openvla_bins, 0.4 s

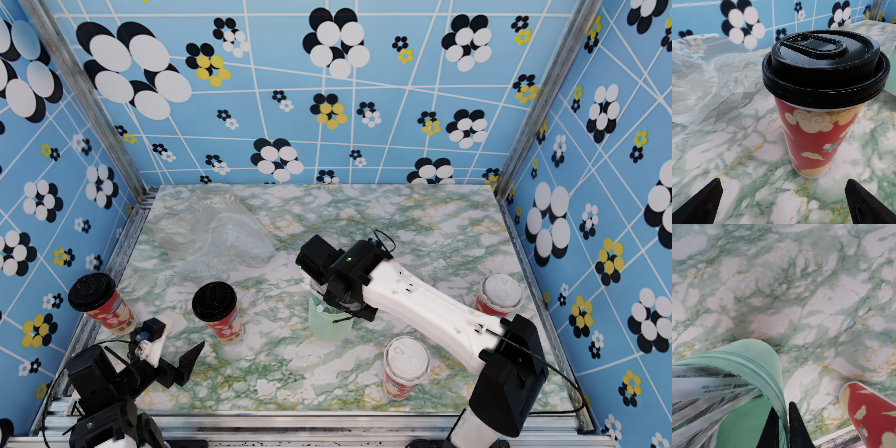R 43 159 784, 12 31 94, 91 35 -23, 6. L -326 239 802, 43 -43 80, 87 42 -24, 90. Camera 885, 0 -64 -77

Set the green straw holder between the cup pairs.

104 146 135 121 125 108 6 128 128 128 128 128 128 255
